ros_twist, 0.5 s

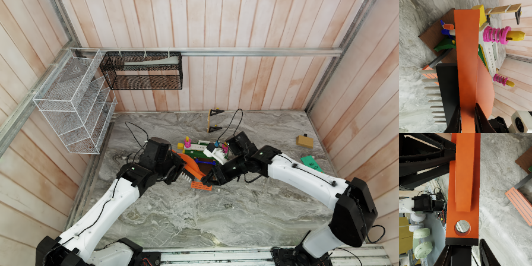R 225 31 184, -10 77 -62, 54 -49 -69, 32. L 284 120 198, 51 -51 -69, 52 -46 72, 16. Camera -123 71 887, 63 -2 -78, -2 -100 0

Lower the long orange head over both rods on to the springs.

right_twist: {linear: {x: 0.003, y: -0.039, z: 0.033}, angular: {x: 0.01, y: -0.01, z: 0.00}}
right_gripper: {position: 0.033}
left_twist: {linear: {x: -0.002, y: -0.003, z: 0.000}, angular: {x: 0.00, y: 0.00, z: 0.00}}
left_gripper: {position: 0.000}
